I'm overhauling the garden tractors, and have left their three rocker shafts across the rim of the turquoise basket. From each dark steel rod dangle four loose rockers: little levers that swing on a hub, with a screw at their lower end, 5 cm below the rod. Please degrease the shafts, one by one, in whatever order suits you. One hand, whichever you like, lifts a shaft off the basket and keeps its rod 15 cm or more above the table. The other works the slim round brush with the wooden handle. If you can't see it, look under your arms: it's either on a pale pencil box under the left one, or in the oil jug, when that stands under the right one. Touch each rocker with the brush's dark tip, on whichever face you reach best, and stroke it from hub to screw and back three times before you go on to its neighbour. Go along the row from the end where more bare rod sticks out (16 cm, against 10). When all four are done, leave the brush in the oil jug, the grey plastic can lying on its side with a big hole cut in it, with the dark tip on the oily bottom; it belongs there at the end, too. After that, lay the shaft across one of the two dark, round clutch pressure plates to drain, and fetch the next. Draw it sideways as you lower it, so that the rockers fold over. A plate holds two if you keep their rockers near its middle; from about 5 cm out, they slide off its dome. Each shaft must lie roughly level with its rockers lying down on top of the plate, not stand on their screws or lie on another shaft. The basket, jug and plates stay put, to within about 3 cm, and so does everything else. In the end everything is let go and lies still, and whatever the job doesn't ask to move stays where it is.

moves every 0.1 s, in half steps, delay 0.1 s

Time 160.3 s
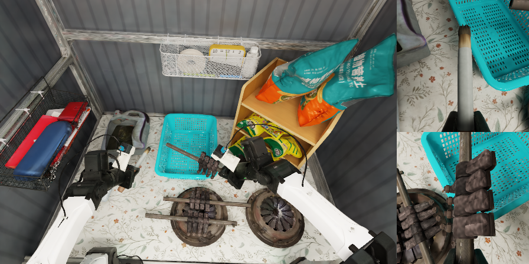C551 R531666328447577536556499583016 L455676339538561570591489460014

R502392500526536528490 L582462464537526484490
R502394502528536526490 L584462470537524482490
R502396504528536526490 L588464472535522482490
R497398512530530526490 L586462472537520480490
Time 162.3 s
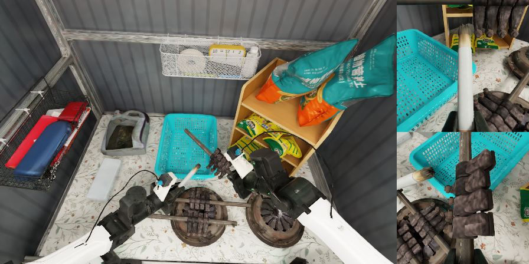C551 R535654322454571554577501564016 L499673323573522565567496426014

R487472521513500509490 L511460507515500489490
R489480515508500505490 L508456503515500489490
R493486511506500504490 L508458503513500489490
R494492506 L508462501513502489490
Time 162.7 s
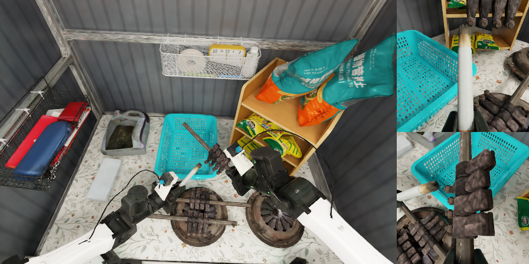C551 R533652324452567557577500564016 L499673323573521565567496426014

R498496502 L506462502513502489490
L506466502511500491490
L504476502508500493490
L502484500
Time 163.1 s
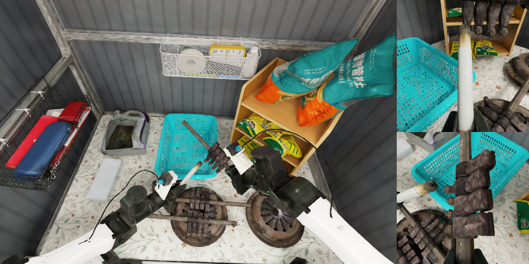C551 R533651324452566557577500564016 L500669323575515565566497425014

L498490502
L498494502
hold
hold
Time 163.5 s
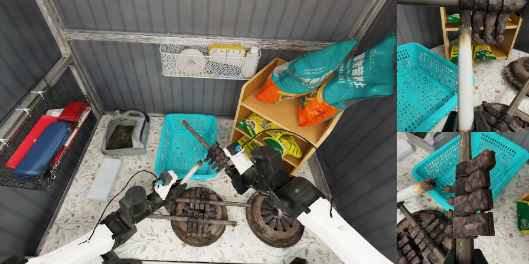C551 R533651324452566557577500564016 L500668323575513565566497425014

hold
L515488513
L532476526500502502490
L534476530
L530486522498504502490
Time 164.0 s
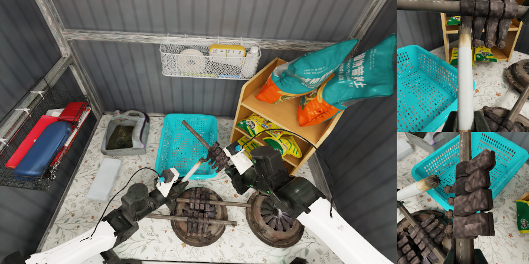C551 R533651324452566558577500564016 L504664326575513565566497425014

L519500513
L517504511496502504490
L517502509
L515502507
